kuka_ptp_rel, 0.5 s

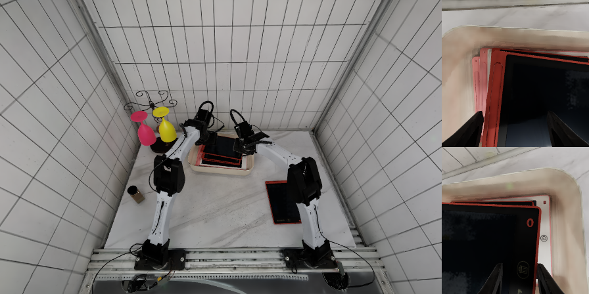R joints 30 127 110 -41 10 38, 498 -53 125, 54 11 -84, -13 -97 -22, 37. L joints -19 138 132 -58 1 -15, 541 120 128, 41 -17 -90, -12 -98 13, 68. Camera -119 51 892, 63 0 -77, -1 -100 -1

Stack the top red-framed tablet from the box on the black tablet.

R: PTP_REL {A1 -1.30, A2 -9.49, A3 -11.41, A4 2.09, A5 -0.77, A6 -1.12}
L: PTP_REL {A1 -4.64, A2 -7.18, A3 -9.00, A4 2.71, A5 -1.33, A6 -4.47}
L: GRIP(67.1)
